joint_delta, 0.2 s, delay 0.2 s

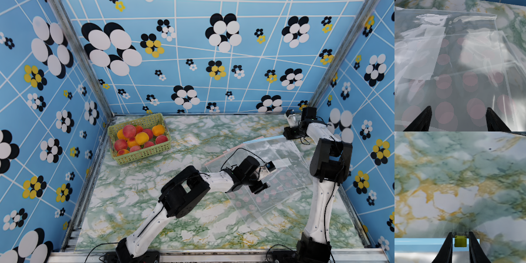R joints -15 142 115 -33 -15 -22, 583 -414 17, 52 12 -84, 20 -98 -1, 19. L joints -56 139 94 9 13 10, 318 -236 20, 24 -78 -58, -96 -29 -1, 66. Camera -108 61 884, 64 0 -77, -1 -100 -1

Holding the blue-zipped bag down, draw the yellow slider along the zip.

R567437401539542560486 L498501496471493499499
